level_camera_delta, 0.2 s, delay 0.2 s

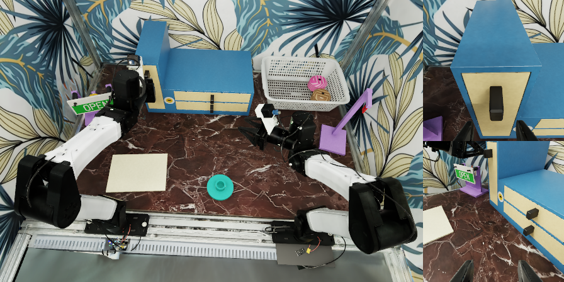R 125 657 462, -85 18 50, 51 1 86, 39. L -214 607 602, 2 34 94, 100 0 -2, 37. Camera 848, 2 86 52, 100 -2 0

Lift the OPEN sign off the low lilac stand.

R500500500500500500501 L483512473482518510501
